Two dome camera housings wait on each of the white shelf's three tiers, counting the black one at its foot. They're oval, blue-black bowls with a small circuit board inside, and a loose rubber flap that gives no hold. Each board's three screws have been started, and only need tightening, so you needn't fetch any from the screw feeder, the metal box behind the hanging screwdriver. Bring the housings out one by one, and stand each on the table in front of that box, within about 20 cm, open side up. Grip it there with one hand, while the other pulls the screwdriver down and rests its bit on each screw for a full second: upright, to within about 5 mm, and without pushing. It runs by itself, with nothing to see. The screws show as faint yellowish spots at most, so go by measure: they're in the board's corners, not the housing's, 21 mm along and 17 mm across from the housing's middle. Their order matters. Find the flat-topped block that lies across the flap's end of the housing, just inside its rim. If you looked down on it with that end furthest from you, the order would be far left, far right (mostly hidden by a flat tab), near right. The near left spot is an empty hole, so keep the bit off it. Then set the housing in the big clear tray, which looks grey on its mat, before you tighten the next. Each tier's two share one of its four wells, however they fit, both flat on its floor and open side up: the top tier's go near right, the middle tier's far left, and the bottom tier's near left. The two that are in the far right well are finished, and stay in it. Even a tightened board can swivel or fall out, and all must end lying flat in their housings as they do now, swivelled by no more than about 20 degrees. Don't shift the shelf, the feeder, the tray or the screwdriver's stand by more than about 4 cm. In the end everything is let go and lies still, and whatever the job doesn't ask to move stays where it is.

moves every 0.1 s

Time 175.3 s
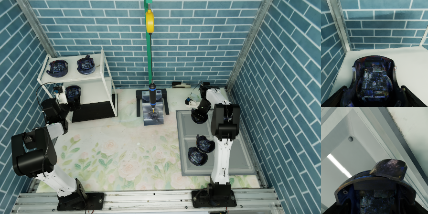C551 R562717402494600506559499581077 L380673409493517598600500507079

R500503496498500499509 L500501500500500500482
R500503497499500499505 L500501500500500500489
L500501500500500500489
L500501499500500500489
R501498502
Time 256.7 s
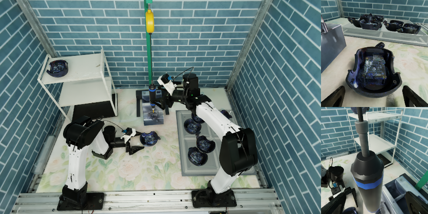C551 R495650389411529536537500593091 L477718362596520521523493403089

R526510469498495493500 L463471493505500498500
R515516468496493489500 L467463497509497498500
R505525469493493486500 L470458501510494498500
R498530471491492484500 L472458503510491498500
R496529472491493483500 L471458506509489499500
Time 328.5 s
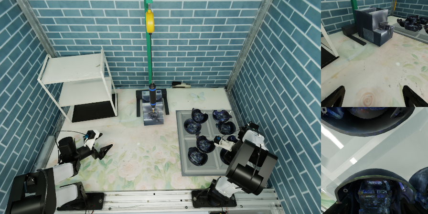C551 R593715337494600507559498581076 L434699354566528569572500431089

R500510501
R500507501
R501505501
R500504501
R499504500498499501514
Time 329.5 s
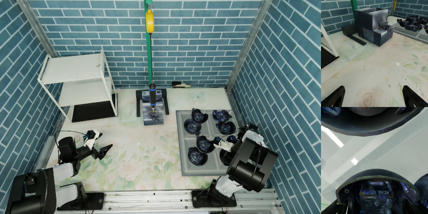C551 R593718337493600505559500581081 L434699354566528569572500431089

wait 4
R501499501
hold
hold
R501490501
R501481502
R500472500
R498467496
R495461494500504502500
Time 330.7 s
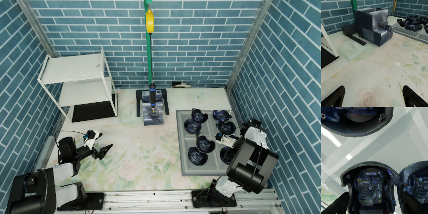C551 R595710340495600507558497581081 L434699354566528569572500431089

R493458492500507504500
R491464494501513507510
R489472495503519510510
R488479496505523511506
R488480498506525512500
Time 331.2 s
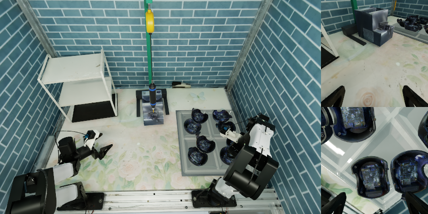C551 R594698340491599513571497571091 L434699354566528569572500431089

R490478502509525511500
R491477505510526510500
R491477506511526509500
R491477507511525509500
R493477508512526508500
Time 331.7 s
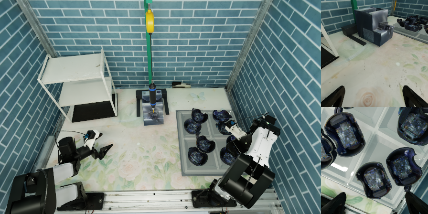C551 R592691342488595528588497547091 L434699354566528569572500431089

R494477508512526508500
R495477509513526507500
R495478509513526506500
R496481509513525505500
R496484509513524505500
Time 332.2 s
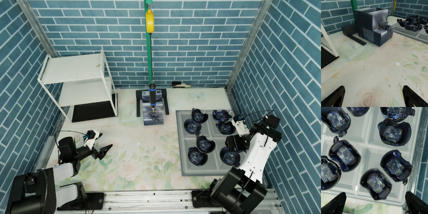C551 R591682344495590543598497519091 L434699354566528569572500431089

R497490507510519505500
R497493508508515504500
R498496507506510503500
R498499505504506502500
R499500503503504501500
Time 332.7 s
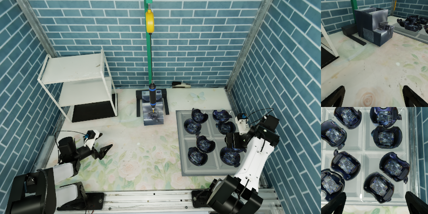C551 R591680346498587549600499504091 L434699354566528569572500431089

R499501503503502500500
R499501502503501500500
R499501502
R499499502
R499499503
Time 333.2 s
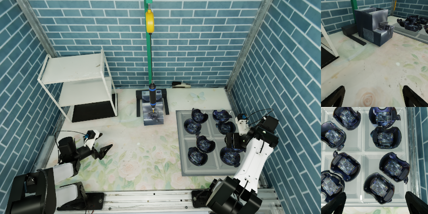C551 R591680346499586551600499503091 L434699354566528569572500431089

R499499502
hold
hold
hold
hold
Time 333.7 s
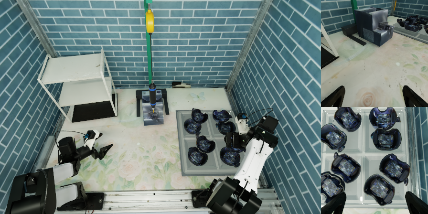C551 R591680347499586552600499503091 L434699354566528569572500431089

hold
hold
hold
hold
hold
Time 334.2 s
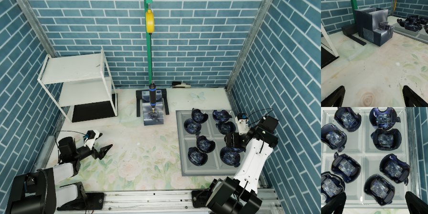C551 R591680347499586552600499503091 L434699354566528569572500431089

hold
hold
hold
hold
hold
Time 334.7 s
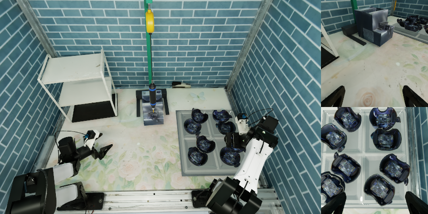C551 R591680347499586552600499503091 L434699354566528569572500431089

done
